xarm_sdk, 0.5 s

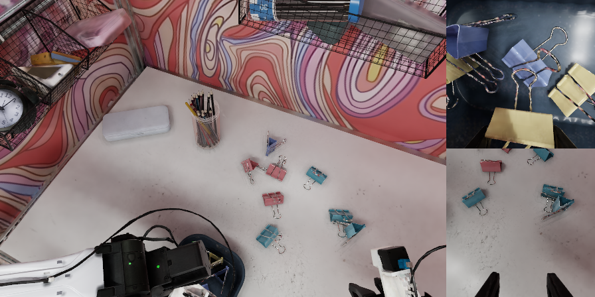R 291 -225 152, 51 36 -78, 57 -82 -1, 43. L 166 112 68, 12 -10 -99, -99 4 -13, 51. Camera 135 -10 722, 48 21 -85, 40 -92 0
right.set_servo_cartesian([290.8, -225.3, 152.4, -179.4, -38.8, 34.1])
right.set_gripper_position(388)
left.set_servo_cartesian([165.9, 111.5, 67.9, -172.6, -5.1, -93.0])
left.set_gripper_position(465)

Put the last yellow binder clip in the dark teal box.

right.set_gripper_position(390)
left.set_servo_cartesian([167.6, 108.0, 46.6, -173.3, -6.1, -93.6])
left.set_gripper_position(353)
